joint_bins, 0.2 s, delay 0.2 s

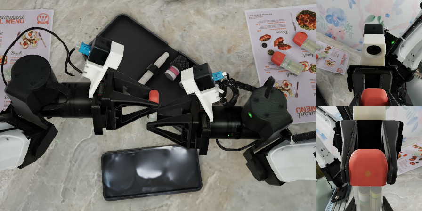R joints 31 101 27 76 -59 28, 235 -2 176, 2 100 1, 89 -1 -45, 25. L joints -27 92 35 56 63 -25, 256 6 217, -1 -100 0, -89 1 46, 29. Camera 3 -4 850, 36 0 -93, 0 -100 0

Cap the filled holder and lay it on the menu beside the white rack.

128 128 128 128 128 128 0 128 128 128 130 127 127 0
